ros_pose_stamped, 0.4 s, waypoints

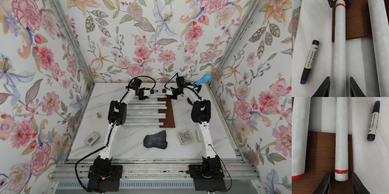R 577 -128 31, 26 55 -80, 96 -2 29, 35. L 579 38 34, 31 -62 -72, -91 2 -41, 33. Camera -133 63 887, 63 0 -77, -1 -100 0
right_pose: {position: {x: 0.5767, y: -0.1277, z: 0.0309}, orientation: {x: -0.648, y: -0.691, z: -0.304, w: 0.099}}
right_gripper: {position: 0.0352}
left_pose: {position: {x: 0.5786, y: 0.0378, z: 0.0340}, orientation: {x: 0.596, y: -0.710, z: 0.364, w: 0.087}}
left_gripper: {position: 0.0333}

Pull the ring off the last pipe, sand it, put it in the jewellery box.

right_pose: {position: {x: 0.5780, y: -0.1286, z: 0.0300}, orientation: {x: -0.650, y: -0.690, z: -0.303, w: 0.094}}
right_gripper: {position: 0.0362}
left_pose: {position: {x: 0.5807, y: 0.0407, z: 0.0278}, orientation: {x: 0.596, y: -0.711, z: 0.364, w: 0.085}}
left_gripper: {position: 0.0334}
